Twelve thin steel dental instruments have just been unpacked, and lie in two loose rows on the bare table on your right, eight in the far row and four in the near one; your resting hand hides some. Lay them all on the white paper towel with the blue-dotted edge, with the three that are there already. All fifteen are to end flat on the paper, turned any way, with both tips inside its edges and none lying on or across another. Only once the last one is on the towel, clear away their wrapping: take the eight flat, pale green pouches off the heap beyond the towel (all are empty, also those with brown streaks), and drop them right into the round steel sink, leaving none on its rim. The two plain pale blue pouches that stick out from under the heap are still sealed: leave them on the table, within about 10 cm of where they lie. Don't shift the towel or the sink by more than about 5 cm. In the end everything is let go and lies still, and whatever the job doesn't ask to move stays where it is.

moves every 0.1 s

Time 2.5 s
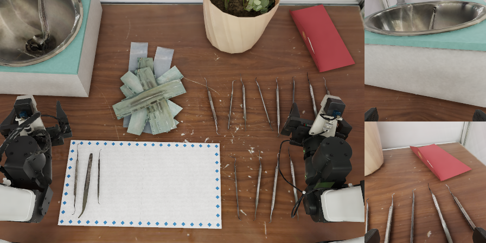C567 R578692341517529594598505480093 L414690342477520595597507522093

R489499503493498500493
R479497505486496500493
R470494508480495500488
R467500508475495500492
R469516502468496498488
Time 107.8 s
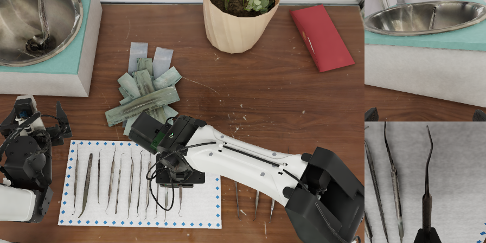C567 R497705300501600497600499498006 L414690342478520595597507521093

R490506502501503501495
R491509502501502501495
R492510501
R493509500
R494510499
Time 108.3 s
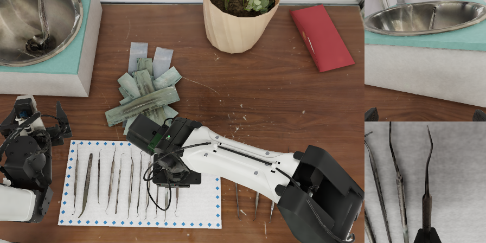C567 R496707301500600497600500497006 L414690342478520595597507521093

R495511498
R496511498
R496508499
R497505499
R497503499
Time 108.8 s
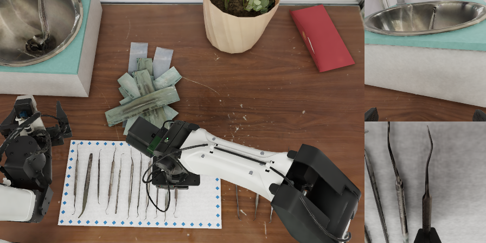C567 R495710301500600497600500497006 L414690342478520595597507521093

R497503499
R498503498
R498503498
R498502499
hold
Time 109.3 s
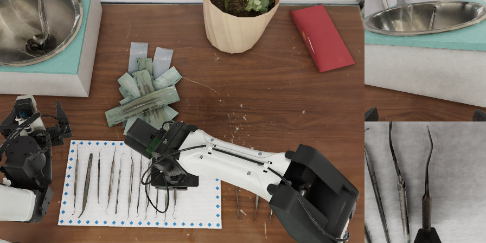C567 R495711301500600497600500497006 L414690342478520595597507521093

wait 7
R499501501
R499503501
R499503501501500501514
R500503500501500501512
R501502500501500500509
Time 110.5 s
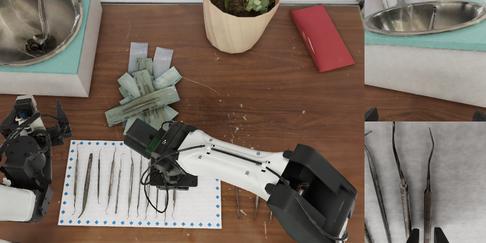C567 R494711301499600498600501496017 L414690342478520595597507521093

R502502499
R503502499
R503502499
R504490499
R504477499
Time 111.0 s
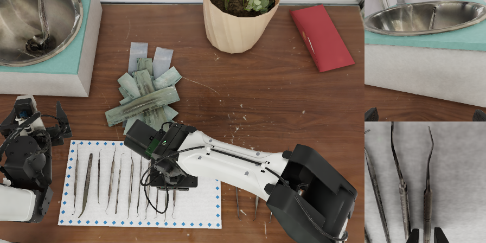C567 R494711301500600498600500496017 L414690342478520595597507521093

R512468499
R518459499
R529463499501500502506
R537472499500499501506
R546486498499498499507
